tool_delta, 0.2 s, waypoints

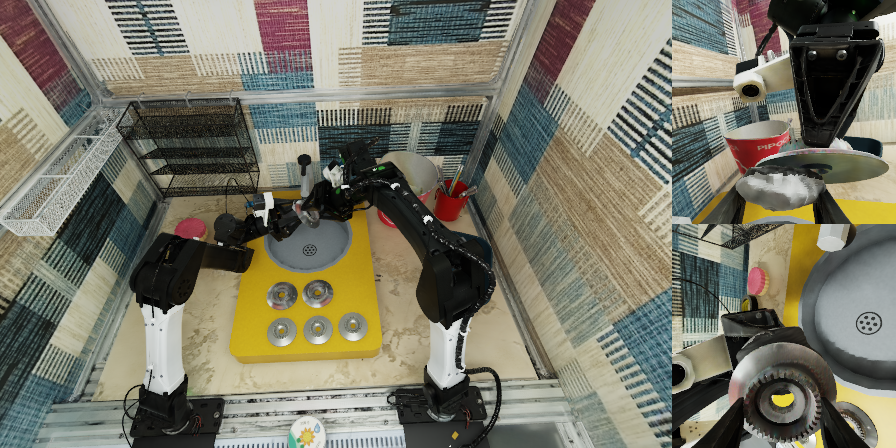R -71 595 546, -74 65 19, 67 73 14, 52. L -108 617 569, 94 -26 23, 28 17 -95, 45. Camera 853, -2 77 64, 100 2 0

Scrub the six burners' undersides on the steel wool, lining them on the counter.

R507520504500498499476 L500499500501500500495
